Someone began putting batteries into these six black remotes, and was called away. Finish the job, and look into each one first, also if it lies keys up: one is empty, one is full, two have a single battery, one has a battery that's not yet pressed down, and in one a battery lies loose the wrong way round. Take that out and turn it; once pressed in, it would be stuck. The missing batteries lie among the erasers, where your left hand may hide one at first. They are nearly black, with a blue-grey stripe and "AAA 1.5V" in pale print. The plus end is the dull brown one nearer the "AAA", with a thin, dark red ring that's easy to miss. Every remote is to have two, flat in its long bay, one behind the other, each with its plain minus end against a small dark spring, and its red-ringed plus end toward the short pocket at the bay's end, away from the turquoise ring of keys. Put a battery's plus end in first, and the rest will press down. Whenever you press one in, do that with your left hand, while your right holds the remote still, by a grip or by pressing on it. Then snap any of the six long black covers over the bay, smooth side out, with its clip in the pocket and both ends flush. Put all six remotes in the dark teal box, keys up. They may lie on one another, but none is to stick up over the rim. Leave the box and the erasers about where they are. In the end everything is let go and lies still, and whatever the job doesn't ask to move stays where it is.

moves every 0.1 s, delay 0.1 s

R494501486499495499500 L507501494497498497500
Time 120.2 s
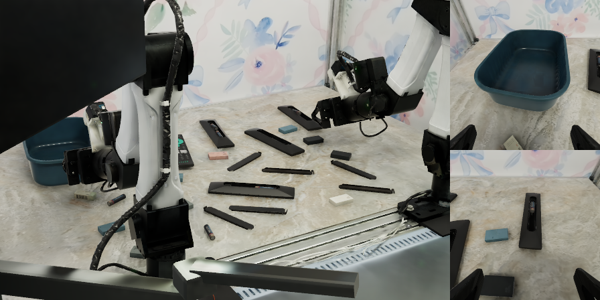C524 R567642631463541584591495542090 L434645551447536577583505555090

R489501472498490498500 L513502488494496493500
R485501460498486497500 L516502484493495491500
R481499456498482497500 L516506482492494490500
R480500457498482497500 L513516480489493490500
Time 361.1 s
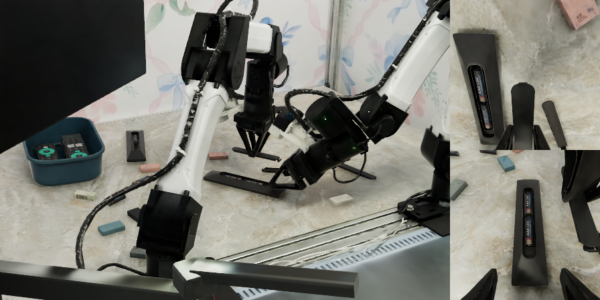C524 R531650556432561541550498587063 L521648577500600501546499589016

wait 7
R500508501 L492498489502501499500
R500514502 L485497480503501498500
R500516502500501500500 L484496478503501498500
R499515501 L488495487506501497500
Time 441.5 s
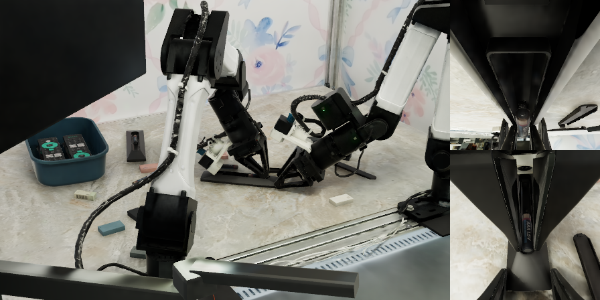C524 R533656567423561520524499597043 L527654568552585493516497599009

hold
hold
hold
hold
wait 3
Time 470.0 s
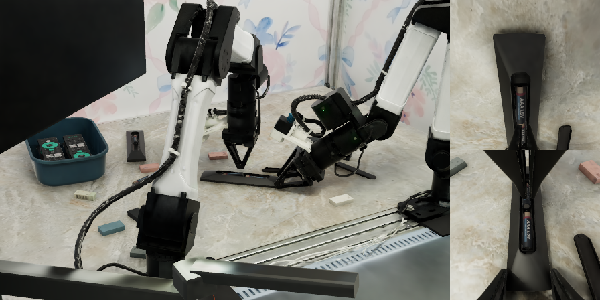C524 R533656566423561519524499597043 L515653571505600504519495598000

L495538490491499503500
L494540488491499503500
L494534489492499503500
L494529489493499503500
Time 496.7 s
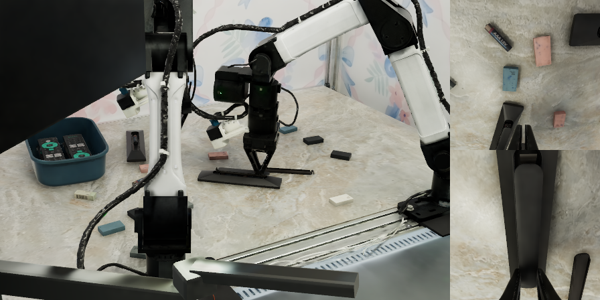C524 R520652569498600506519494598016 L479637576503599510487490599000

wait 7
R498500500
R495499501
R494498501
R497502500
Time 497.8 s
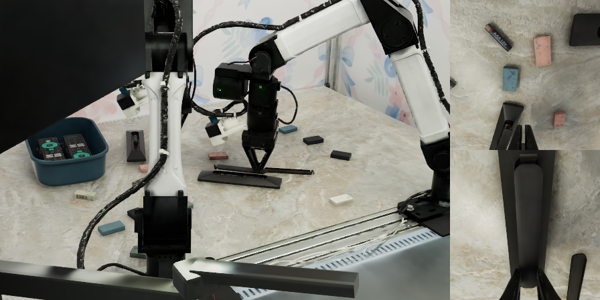C524 R518650569495600507520494598016 L479637576503599510487490599000

R503508499498500496500
R506511499498500495500
R506512498498500495500
R505512498498500495500
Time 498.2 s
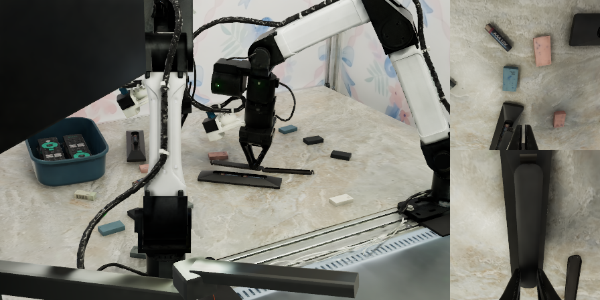C524 R518650569494600507520494598016 L479637576503599510487490599000

R505512498498500495500
R505511498498500496500
R505511498499500496500
R505510498499500496500
R505510498499500496500
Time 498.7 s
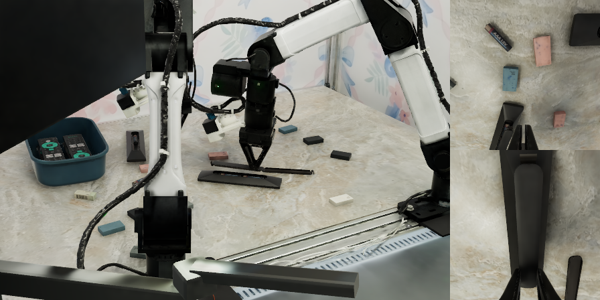C524 R518650569495600507519494598016 L479637576503599510487490599000

R504508498499500497500
R503503499
R502501499
hold
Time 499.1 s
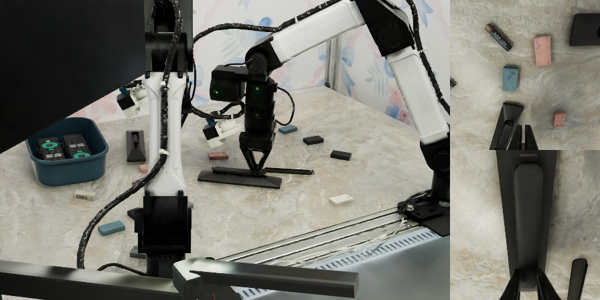C524 R519653569498600506519495598016 L479637576503599510487490599000

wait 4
R502501499
R502502499499500499500
hold
hold
R500500500500500500517
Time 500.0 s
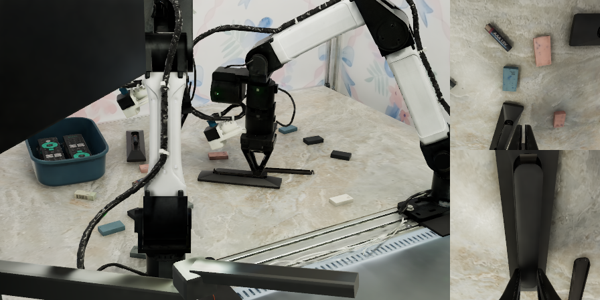C524 R519653569499600506519495598016 L479637576503599510487490599000

R500500500500500500517
R500500500500500500511
hold
hold
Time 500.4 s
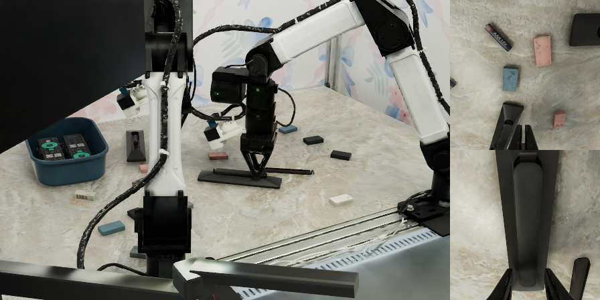C524 R519653569499600505519495598032 L479637576503599510487490599000

hold
R498493500500500502500
R496486501501500504500
R496483501501500505500
R495480501502500506500
R495481501502500506500
R495483502501500506500
R496486502501500504500
R496488501501500504500
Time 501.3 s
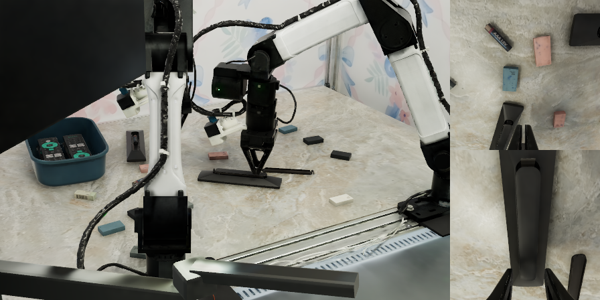C524 R519651569497600506519495598032 L479637576503599510487490599000

R496488501501500504500
R496488501501500504500
R496489501501500504500
R497492501
R498496501
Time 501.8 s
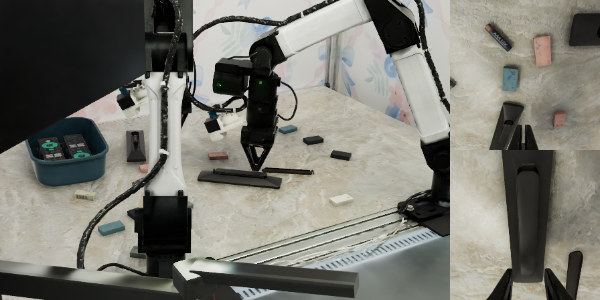C524 R519649569495600506519495598032 L479637576503599510487490599000

hold
hold
hold
hold
R500503500500500499468
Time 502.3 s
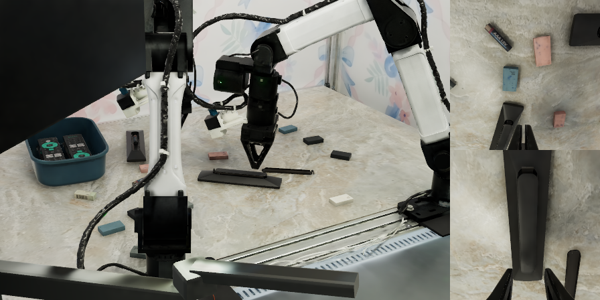C524 R518648569494600506520495598032 L479637576503599510487490599000

R501506500500500498468
R501508500500500497488
R502510500500500496500
R502514499500500495500
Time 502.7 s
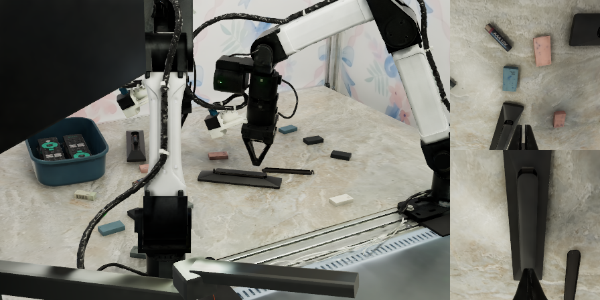C524 R518648569494600506520495598000 L479637576503599510487490599000

R503518499499500494500
R504522500499500493500
R505524500499500493500
R508531498499500492500
R511538497498500491500
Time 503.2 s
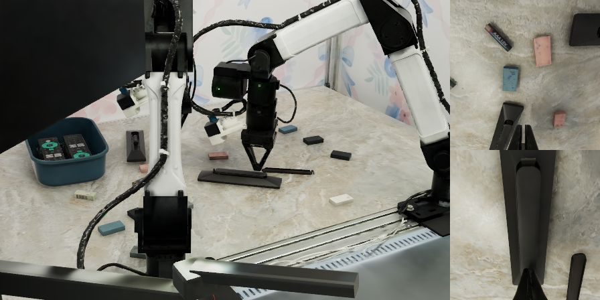C524 R519652569498600506519495598000 L479637576503599510487490599000

R516545496498500489500
R519549496498500488500
R521548495497500487500
R520544495498500488500
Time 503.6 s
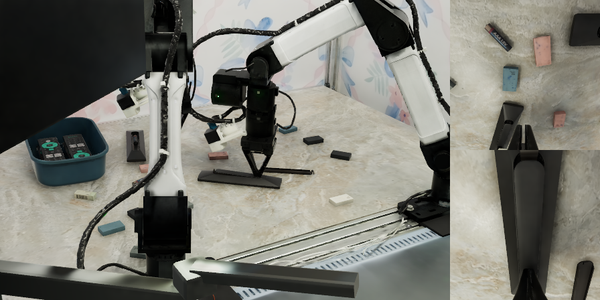C524 R519654569498600505519495598000 L479637576503599510487490599000

R516533496498500490500
R511522498499500492500
R507511499499500495500
R502499500500500497500
R502500500
hold
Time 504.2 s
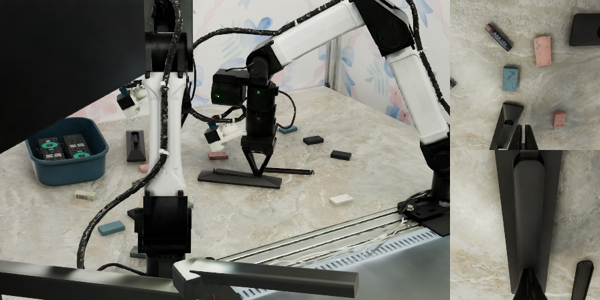C524 R519654569499600505519495598000 L479637576503599510487490599000

R502503500
R502503500
R502503500
R501503500
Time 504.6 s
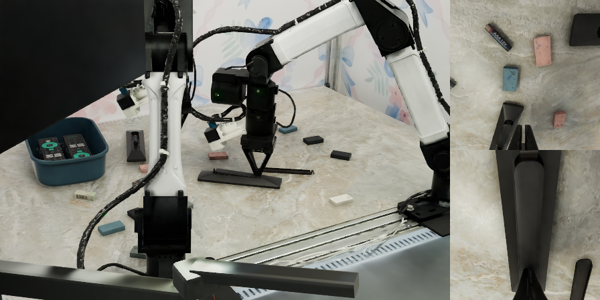C524 R519653569499600505519495598000 L479637576503599510487490599000

R502504500
R502505500
R502505500
R501504501
